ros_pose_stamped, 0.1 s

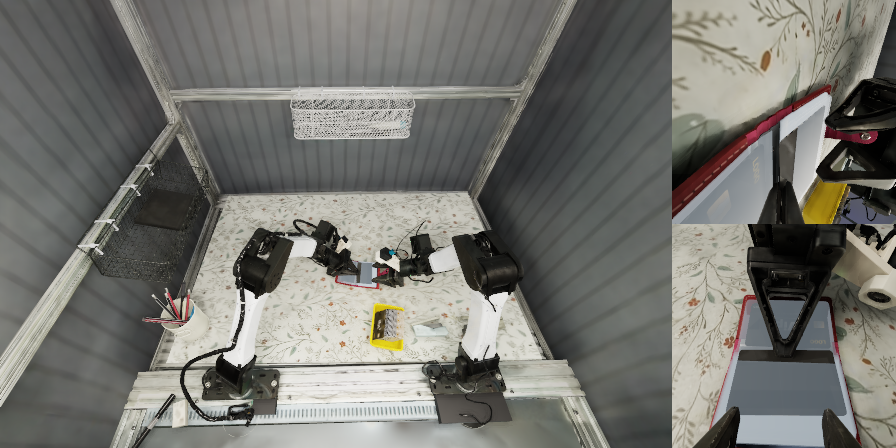R 334 -100 24, 13 88 -47, 99 -14 0, 52. L 345 -29 16, -16 -80 -59, -6 -58 81, 4. Camera -148 42 876, 64 -1 -77, -2 -100 -1
right_pose: {position: {x: 0.3336, y: -0.1003, z: 0.0244}, orientation: {x: -0.648, y: -0.559, z: -0.389, w: 0.339}}
right_gripper: {position: 0.0521}
left_pose: {position: {x: 0.3452, y: -0.0289, z: 0.0164}, orientation: {x: 0.888, y: -0.063, z: -0.057, w: 0.452}}
left_gripper: {position: 0.0036}

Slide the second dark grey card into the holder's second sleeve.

right_pose: {position: {x: 0.3308, y: -0.1033, z: 0.0129}, orientation: {x: -0.665, y: -0.558, z: -0.372, w: 0.329}}
left_pose: {position: {x: 0.3385, y: -0.0437, z: 0.0329}, orientation: {x: 0.874, y: -0.090, z: -0.063, w: 0.473}}
left_gripper: {position: 0.0020}
